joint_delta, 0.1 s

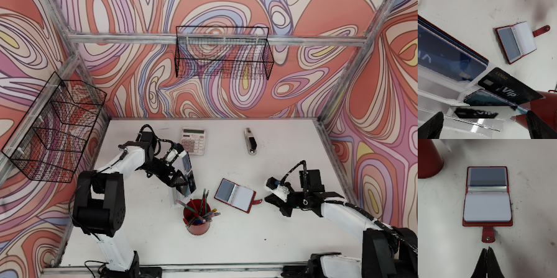R joints 4 74 29 -18 -40 -51, 250 -180 76, 32 66 -68, 90 -43 0, 0. L joints -6 103 70 -51 39 35, 331 162 103, 3 -64 -76, -69 -57 45, 93. Camera -115 59 891, 63 -2 -77, -1 -100 1

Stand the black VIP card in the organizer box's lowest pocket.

L493508485528503486501
